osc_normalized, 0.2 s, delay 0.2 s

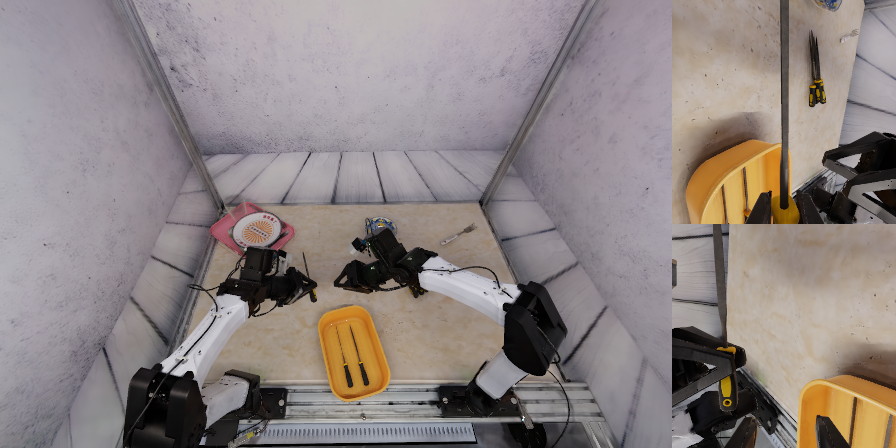R 261 48 176, 6 76 -65, 16 -65 -74, 32. L 259 139 170, 33 -73 -60, 15 -59 79, 13. Camera -133 60 888, 66 1 -75, -1 -100 -1

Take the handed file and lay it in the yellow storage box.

[0.047, -0.174, -0.046, -0.133, -0.043, 0.029, 0.25, -0.102, -0.081, -0.021, 0.144, 0.038, -0.002, 1.00]
